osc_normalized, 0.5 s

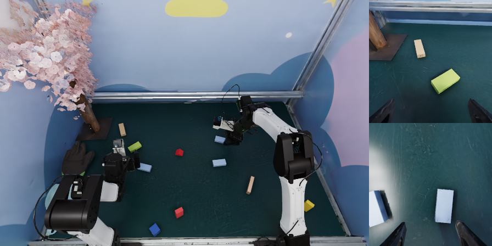R 455 -154 66, 11 43 -90, 97 -22 1, 63. L 377 314 65, 91 9 -41, 9 -100 -2, 96. Camera -112 56 876, 63 -1 -77, -1 -100 0

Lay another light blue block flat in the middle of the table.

[0.089, -0.021, 0.012, 0.049, -0.004, -0.067, -0.30, 0.000, 0.000, 0.000, 0.000, 0.000, 0.000, -1.00]
